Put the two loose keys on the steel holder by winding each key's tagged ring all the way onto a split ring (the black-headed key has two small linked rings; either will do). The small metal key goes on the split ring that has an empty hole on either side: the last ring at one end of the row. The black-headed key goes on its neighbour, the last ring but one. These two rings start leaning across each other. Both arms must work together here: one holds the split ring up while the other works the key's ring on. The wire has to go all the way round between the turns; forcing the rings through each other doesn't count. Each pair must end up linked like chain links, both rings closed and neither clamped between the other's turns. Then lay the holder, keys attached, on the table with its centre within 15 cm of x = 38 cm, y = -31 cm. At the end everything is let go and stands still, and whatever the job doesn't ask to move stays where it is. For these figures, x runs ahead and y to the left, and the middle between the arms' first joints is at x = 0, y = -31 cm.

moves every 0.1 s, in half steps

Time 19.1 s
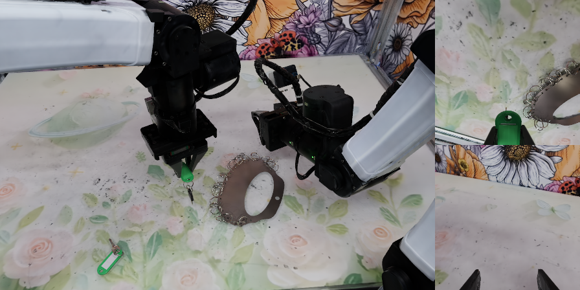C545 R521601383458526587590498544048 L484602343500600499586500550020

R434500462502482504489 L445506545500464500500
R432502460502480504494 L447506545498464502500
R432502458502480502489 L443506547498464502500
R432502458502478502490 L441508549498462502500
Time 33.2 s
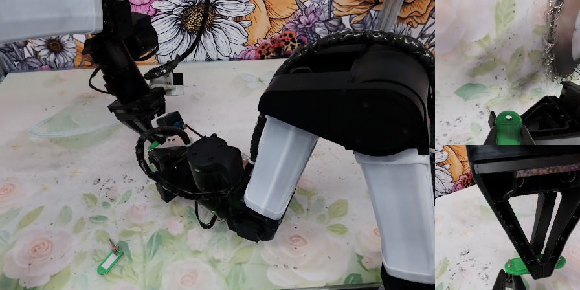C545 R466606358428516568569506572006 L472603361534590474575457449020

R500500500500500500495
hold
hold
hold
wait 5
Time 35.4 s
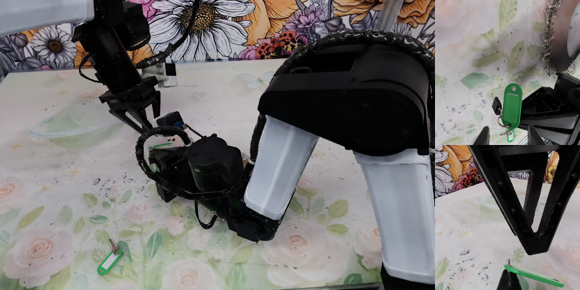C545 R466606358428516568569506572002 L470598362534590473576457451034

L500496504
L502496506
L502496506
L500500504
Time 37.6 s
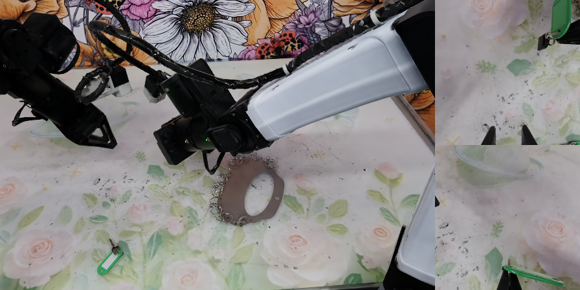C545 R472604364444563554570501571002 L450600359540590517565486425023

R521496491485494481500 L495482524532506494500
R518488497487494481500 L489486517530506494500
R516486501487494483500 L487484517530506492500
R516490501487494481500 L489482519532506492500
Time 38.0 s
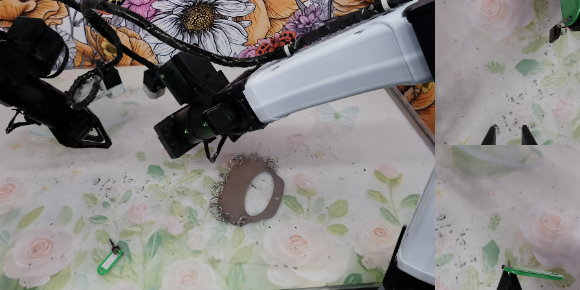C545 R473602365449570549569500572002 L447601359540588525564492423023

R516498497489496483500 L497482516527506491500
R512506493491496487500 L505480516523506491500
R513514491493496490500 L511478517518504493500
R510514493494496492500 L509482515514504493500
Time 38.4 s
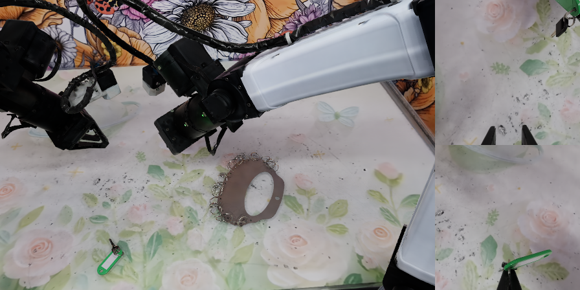C545 R475602365452574547569499572002 L446601359541586529562496422023

R506506496496496496500 L509482513512502493500
R504504496 L509482511512502493500
L508484508510502495500
L506490506506500496500
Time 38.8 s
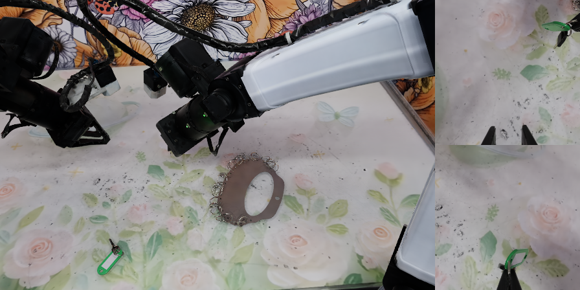C545 R475603364452576545568499573002 L447599361543584532562498421023

L504496504
hold
R498496502
R500496502
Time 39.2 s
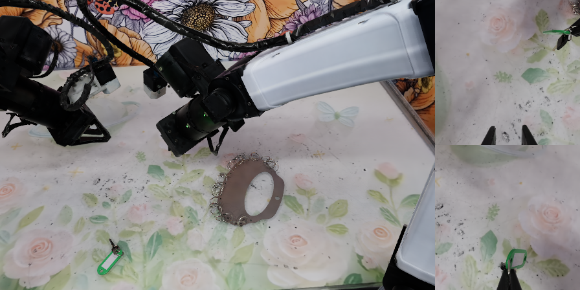C545 R475603364452576545568499574002 L447598361544583533561499421023

hold
hold
hold
hold
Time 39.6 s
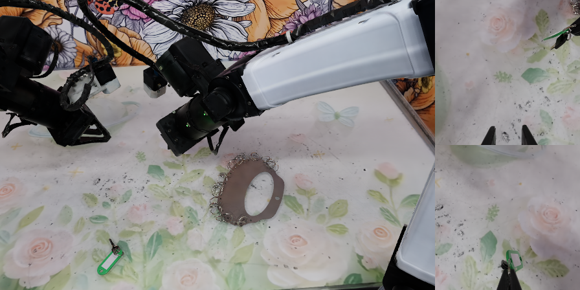C545 R475603364452576545568499574002 L447598361544583533562499421023

hold
hold
hold
hold
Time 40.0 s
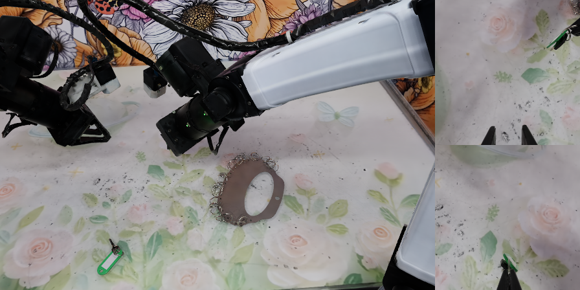C545 R475603364452576545568499574002 L447598361544583533562499421023

hold
hold
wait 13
R527498514500508500500 L509502490500504502495
R555496525500514500500 L517504479498508502495
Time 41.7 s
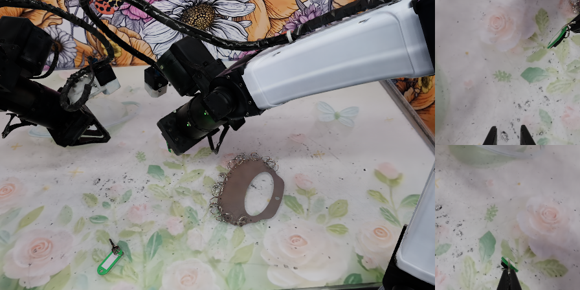C545 R477603365453576545569500572002 L447599360544584532561498421020

R559496525500516500500 L519502477498510502500
R567494526500518500500 L521498473500512504500
R569494524500518500500 L524496471502512504500
R563498519498516498500 L521496473502510504500
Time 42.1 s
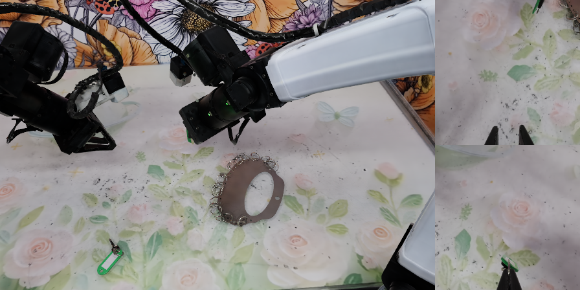C545 R485601370456575550575500566002 L450600357544585529558497418019

R571500524498518498500 L522498471500510504500
R573500524498518498500 L521498473500510504500
R565504518498516498500 L519498475500510504500
R565502518498514498500 L536502470506514506495
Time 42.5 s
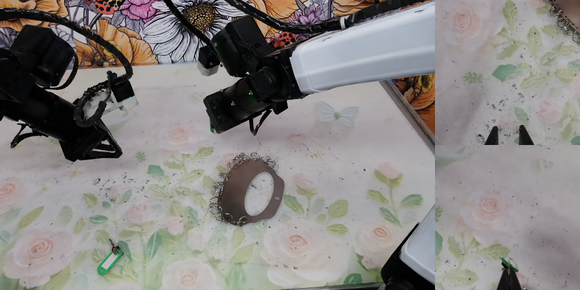C545 R497600376462575554582500558002 L454600352544586525553498415019

R563500517498514498500 L552506463513518511495
R563502517498514498500 L562506461517518511500
R567502516498516498500 L566502472521516511500
R567504512498514498500 L565498482525514511500
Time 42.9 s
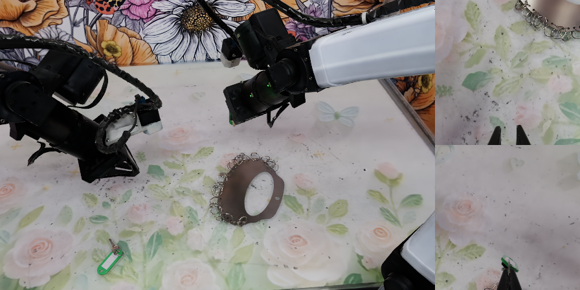C545 R509599382468575559588499548002 L465603342541588522539505408014

R565504512498514498500 L563498485526514509500
R568504506498514498500 L563500483526514509500
R570506502498514498500 L567502482526512509500
R566506496496514498500 L567502484524512509500
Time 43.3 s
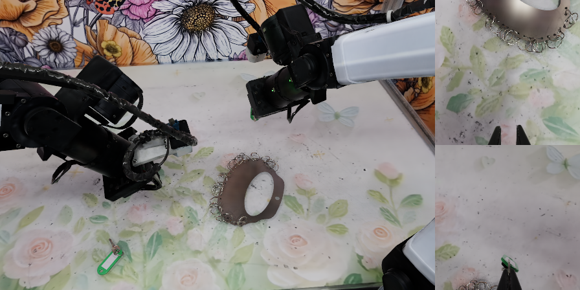C545 R519599384474574561591499540002 L474605336539589525528515405014

R570506494496514500500 L567506482524512509500
R573506492496514500500 L569510484523512511500
R569510490496514500500 L569504486524512509500
R569510490496514498500 L575500486526514507500
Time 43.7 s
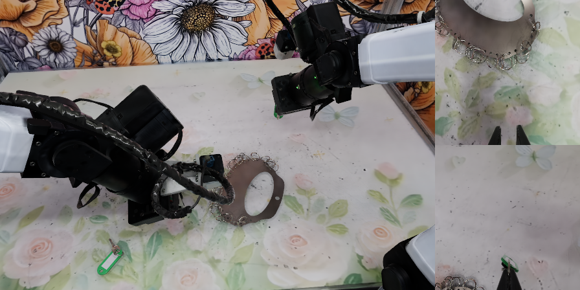C545 R533598386481575564596500529002 L485609327534590528513525404014

R569510492496514498500 L583492488528514506500
R567510492496514498500 L583488490526514503500
R569510492498514500500 L585490487526514503500
R569510490498514500500 L583494484526514505500
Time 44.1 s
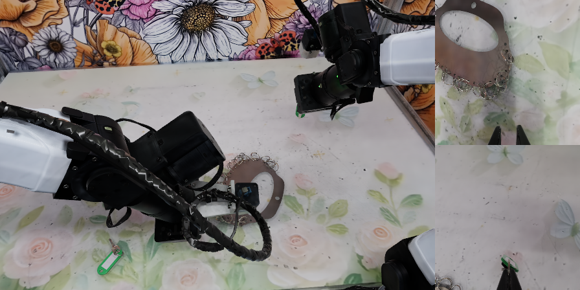C545 R544598386487575565598499521002 L494611322533589532502533406014

R565508490498512500500 L581494482524514505500
R558506493498512500500 L560498499518508501500
R548506493498510500500 L539500518514500497500
R542510492496508500500 L525500525510498495500
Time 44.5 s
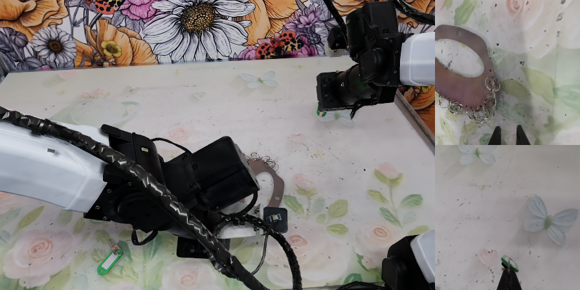C545 R556598386494574567599499510002 L503613318531588536493539408014

R535512490496506500500 L525500525508498494500
R527510491 L523500523506498494500
R517510491496502500500 L519498521506498496500
R507510490 L521500523506498496500
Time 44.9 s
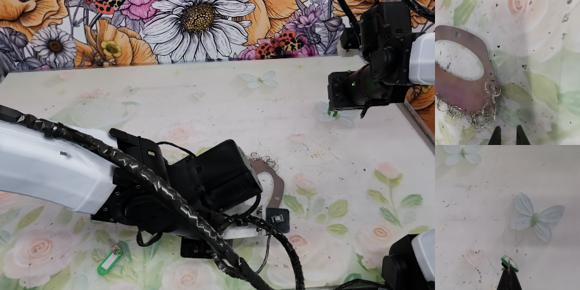C545 R561598387496575567600499506002 L503615319531588536493540409014

R499510490 L523500523506500494500
R499510490 L523504525506500494500
R499510490 L525504525506500494500
R497510490 L525506523506500494500
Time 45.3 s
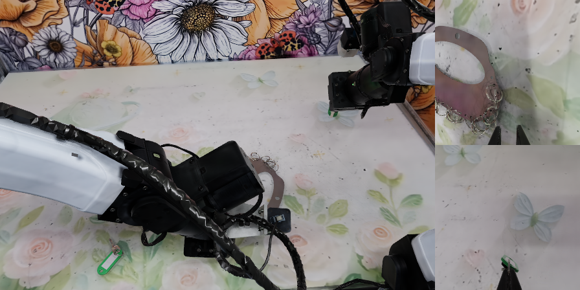C545 R561598386496575566600499506002 L504617320531588537494540409014

R497510490 L521504521506500494500
R498508492 L519496519506500494500
R498504496 L517492517504498494500
L513494515
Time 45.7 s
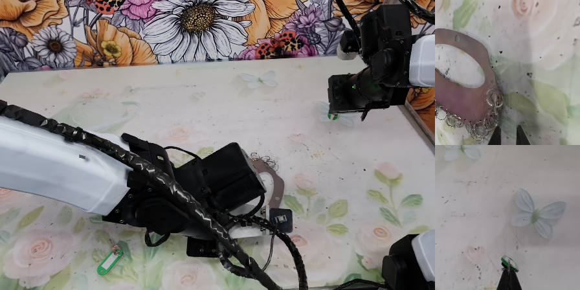C545 R561599386496576565600499507002 L505618321532587537494541409014

L513494515
L513494515
L513494513
L511494511
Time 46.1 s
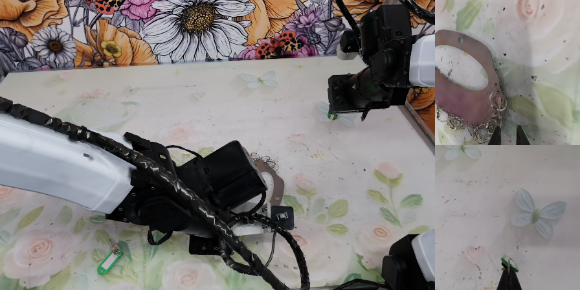C545 R561599385496576565600499507002 L506617322533587538495541409014

L508494506
L504496504
hold
hold
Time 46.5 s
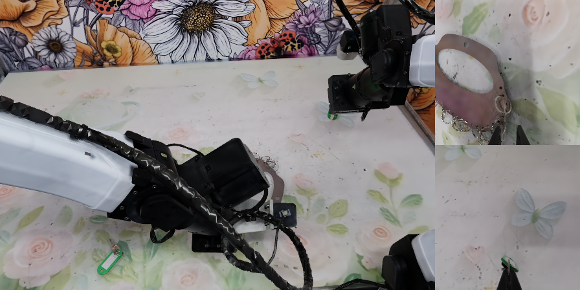C545 R561599385496576565600499507002 L507617323533586539495542410014

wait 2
L502504506500500502495
L503506510500500502495
L503506510
L502510506
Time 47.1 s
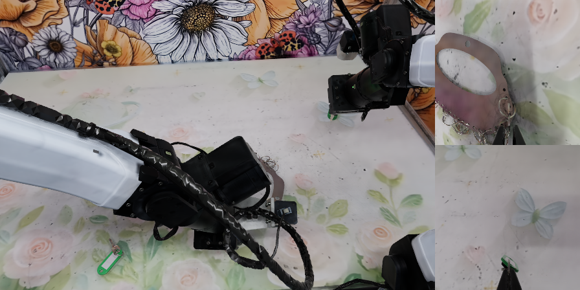C545 R561599385496576565600499507002 L507618325532586539495543410008

L506512504
L506510502
L506510504
L508510504
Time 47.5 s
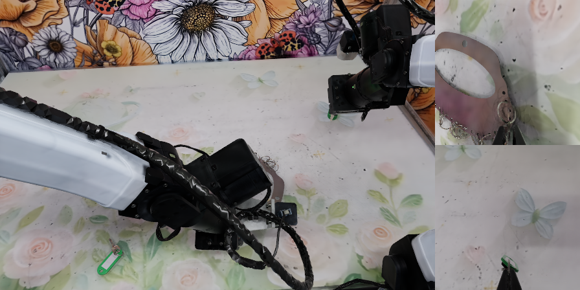C545 R561599385496576565600499507002 L508620325532586539495543410008

L508508502
L506504500
L504500498
L504498498
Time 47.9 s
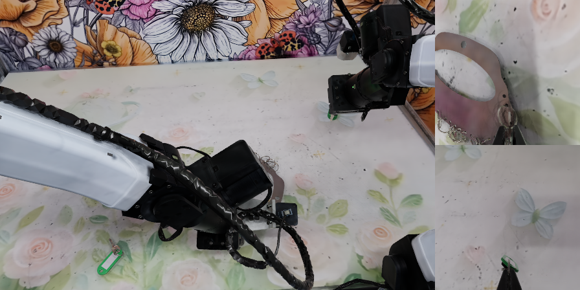C545 R561599385496576565600499507002 L508621326532586539495543410008

L504498498
L502498496
L502500496
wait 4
L500500498501506490500
L498502498499510480500
L494502498499514474500
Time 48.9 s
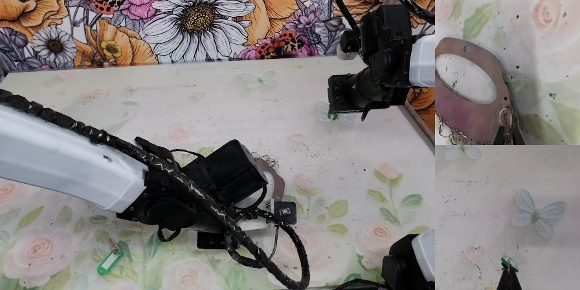C545 R561599385496576565600499507002 L509621327538584539496544410008

L494500496498516470500
L502496492498520468500
L512484495500520462500
L512484495502516470500
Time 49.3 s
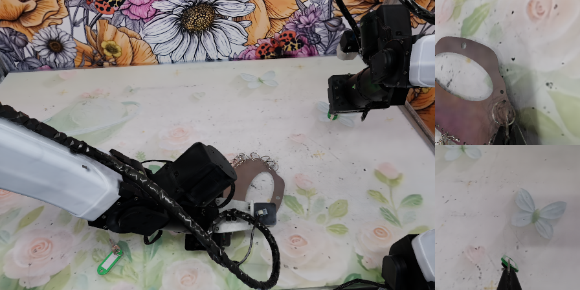C545 R561599385496576565600499507002 L507623326549580535496542409008

L512484493501512480500
L510484493501508488500
L506484494500504492500
L502488496502502494500
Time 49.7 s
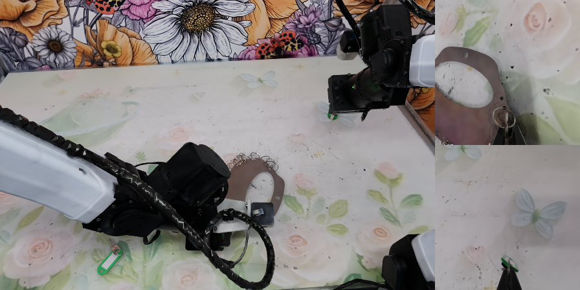C545 R561599385496576565600499507002 L508622326556576533495542410008

L500490496
L500490496
L500492498
L500494498
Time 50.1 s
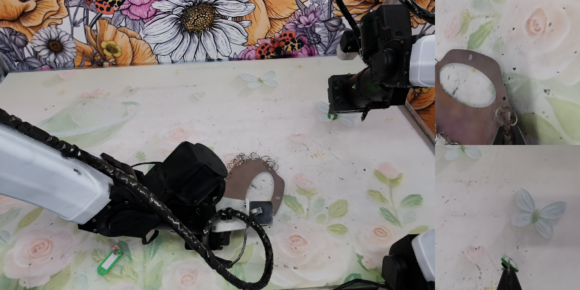C545 R561599385496576565600499507002 L508621326558575533496543410008

hold
L498502498
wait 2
L500502498
L502504498
L502504498498500502495
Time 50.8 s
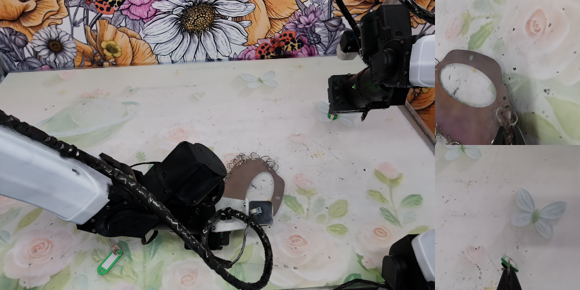C545 R561599385496576565600499507002 L508621326558575533496543410006

L500504500498500502495
hold
L502504500
L502504500
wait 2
L502504498
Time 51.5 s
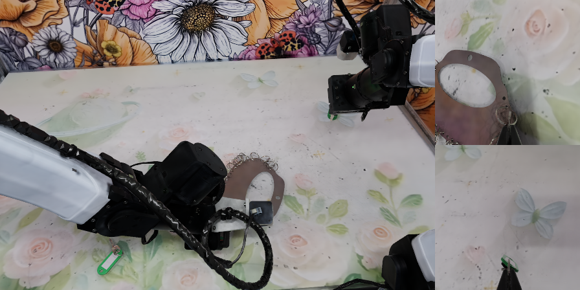C545 R561599385496576565600499507002 L508620326558575533495543410002

hold
hold
L500504502
hold
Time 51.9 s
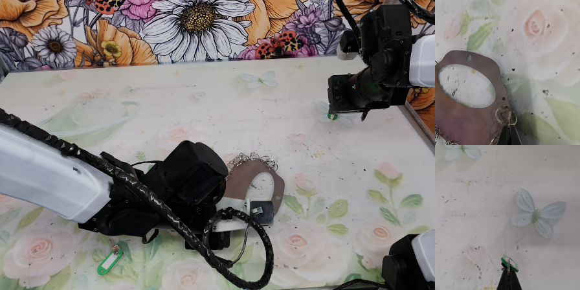C545 R561599385496576565600499507002 L508621326558575532495543410002

hold
hold
hold
hold
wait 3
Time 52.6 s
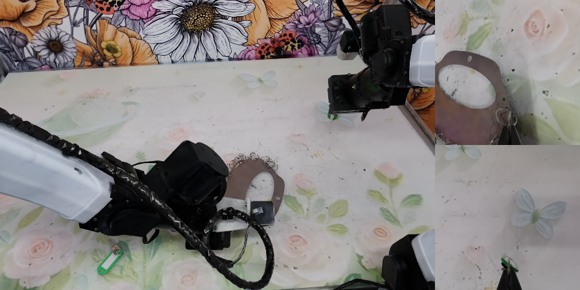C545 R561599385496576565600499507002 L509621326558575532495543410002

hold
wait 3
L498484502488508499500
L500468506476518499500
L500452508466526498500
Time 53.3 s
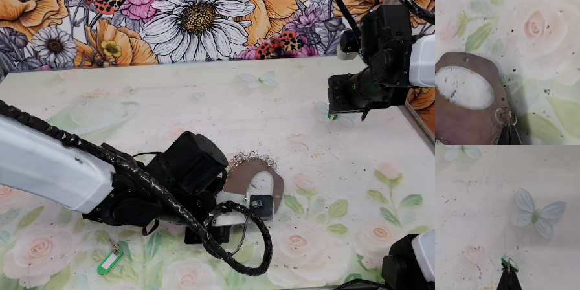C545 R561599385496576565600499507002 L509619327558577526492537407002

L500440504460532496500
L504428502460536494500
L508420502460538494500
L510418505458538494500
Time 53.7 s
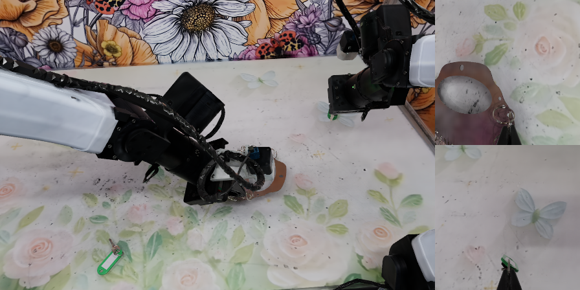C545 R561599385496576565600499507002 L511607334563577506482522404002

L506426504458540496500
L498434500454540497500
L494432496454540497500
L490434497462528492500
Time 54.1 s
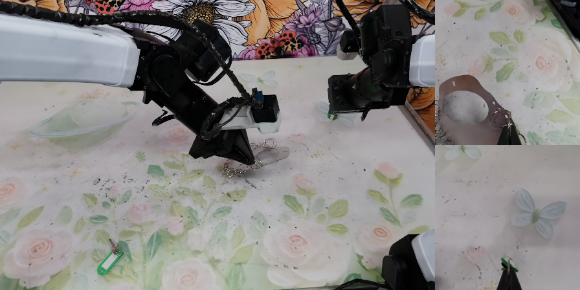C545 R561599385496576565600499507002 L514596341565574484468508405002

L486434497469518486500
L484434499473508483500
L491430510477504479500
L497426520481500475500
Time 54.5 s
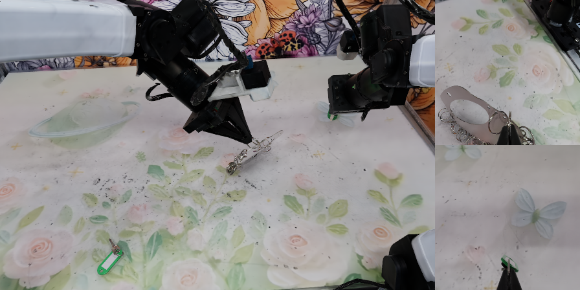C545 R561599385496576565600499507002 L513587346570568477467501406002

L499424524483498475500
L495432516485496477500
L494440508485494479500
L490448501487490481500
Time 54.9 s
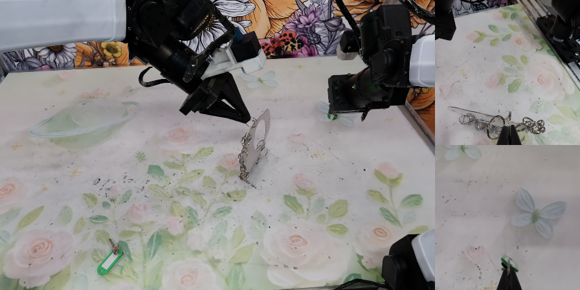C545 R561599385496576565600499507002 L512581350575562477470500405002

L490442501489488481500
L486434501493488480500
L486422503497488478500
L490426499499492478500
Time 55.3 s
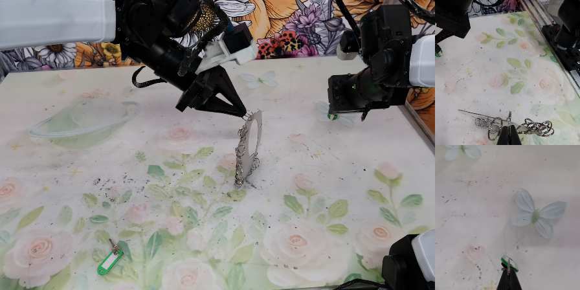C545 R561599385496576565600499507002 L510578353579558480479496402002

L494436494501496482500
L499448490501500484500
L497456488501502486500
L497456488501502486500
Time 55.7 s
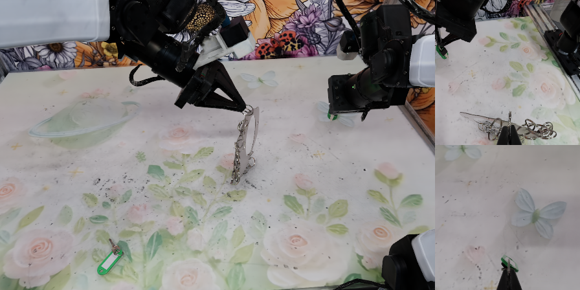C545 R561599385496576565600499507002 L510577353581556482481496402002

L497454488501504486500
L497456490503502488500
L498470494502502492500
L500488496
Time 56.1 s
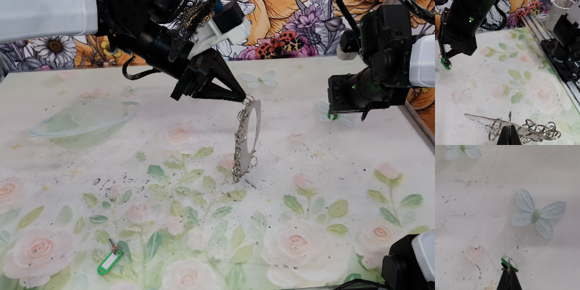C545 R561599385496576565600499507002 L510571352583552482480499402002

hold
L500508502
L500508504
L500508502
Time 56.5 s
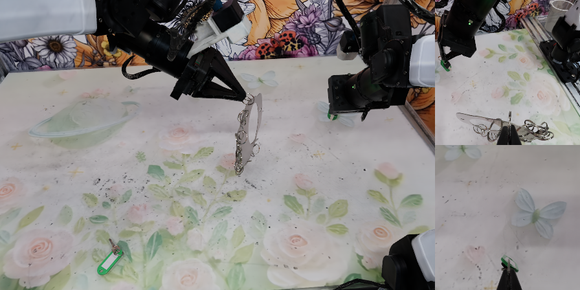C545 R561599385496576565600499507002 L510570351584551481479499402002

L500508502
L500508502
L500508502
L500508502
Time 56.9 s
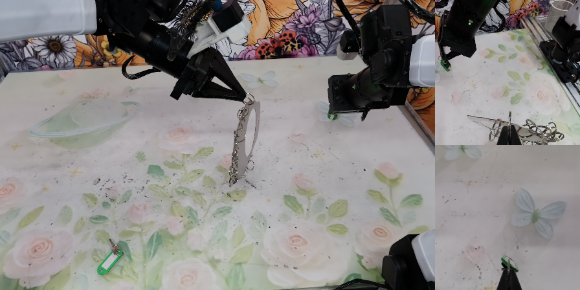C545 R561599385496576565600499507002 L510570351584551481479499402002

L500508502
L500508502
L500506502
L500506502
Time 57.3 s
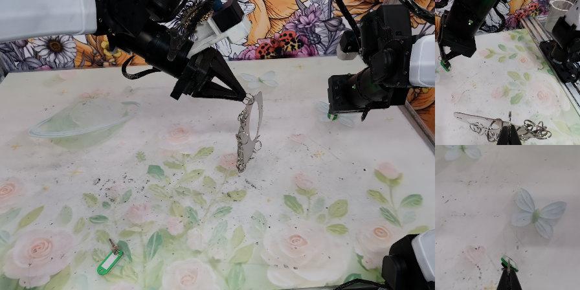C545 R561599385496576565600499507002 L510570351584551481479499402002

L500506502
L500506502
L500506502
L500506502
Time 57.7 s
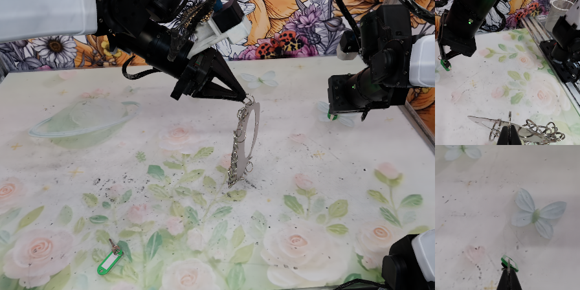C545 R561599385496576565600499507002 L510571351584552481479498402002

L500504502
hold
hold
hold
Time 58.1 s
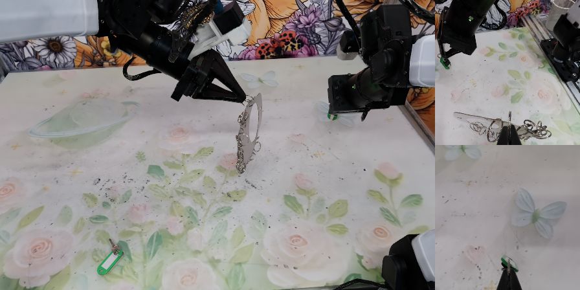C545 R561599385496576565600499507002 L510571352583552482480498402002

hold
hold
hold
hold
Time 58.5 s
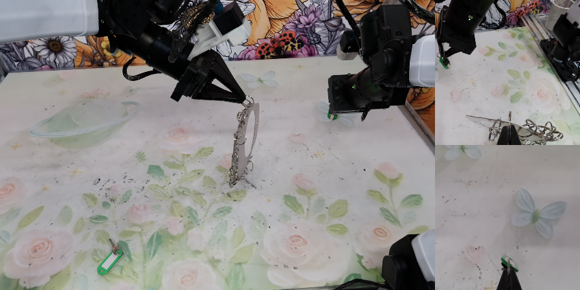C545 R561599385496576565600499507002 L510571352583552481480498402002

hold
hold
hold
hold
